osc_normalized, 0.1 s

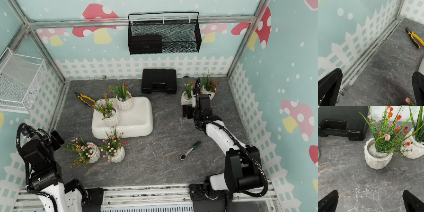R 398 -252 150, 76 8 -64, 10 -100 -1, 91. L 211 436 232, 77 52 -37, 56 -83 0, 91. Camera -133 -45 957, 56 -3 -83, -4 -100 1

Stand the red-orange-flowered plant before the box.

[0.024, -0.018, 0.004, -0.004, -0.002, -0.012, -1.00, 0.000, 0.000, 0.000, 0.000, 0.000, 0.000, -1.00]
